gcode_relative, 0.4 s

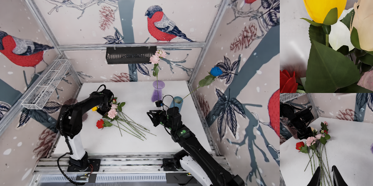R 251 -124 229, 65 68 -33, 63 -73 -26, 23. L 360 225 50, 10 18 -98, 85 -52 -1, 0. Camera -120 -74 871, 64 1 -77, -1 -100 -2

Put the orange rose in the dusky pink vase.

T1 G91 G1 X0.0 Y0.0 Z0.0 A0.0 B0.0 C0.0 S24.2
T2 G91 G1 X-9.1 Y6.3 Z45.4 A4.0 B-4.4 C-0.1 S0.0
